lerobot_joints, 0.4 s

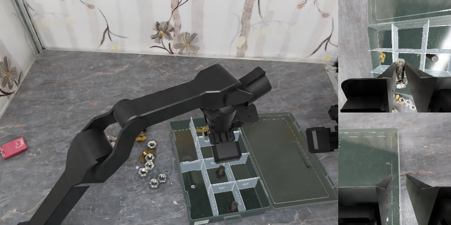R joints -24 93 55 -31 -24 -31, 345 -380 65, 47 24 -85, 24 -96 -14, 22. L joints -55 134 127 -69 -12 24, 323 -90 105, 31 -7 -95, -93 -23 -29, 13. Camera -120 2 701, 64 5 -76, 8 -100 0
{"right_j1.pos": -23.9, "right_j2.pos": 92.9, "right_j3.pos": 55.4, "right_j4.pos": -31.0, "right_j5.pos": -23.8, "right_j6.pos": -30.6, "right_grip.pos": 26, "left_j1.pos": -55.0, "left_j2.pos": 133.6, "left_j3.pos": 126.6, "left_j4.pos": -69.1, "left_j5.pos": -12.2, "left_j6.pos": 24.2, "left_grip.pos": 15}

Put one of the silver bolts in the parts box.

{"right_j1.pos": -23.9, "right_j2.pos": 92.9, "right_j3.pos": 55.4, "right_j4.pos": -31.0, "right_j5.pos": -23.8, "right_j6.pos": -30.6, "right_grip.pos": 26, "left_j1.pos": -54.8, "left_j2.pos": 133.0, "left_j3.pos": 121.7, "left_j4.pos": -64.8, "left_j5.pos": -12.3, "left_j6.pos": 24.5, "left_grip.pos": 6}
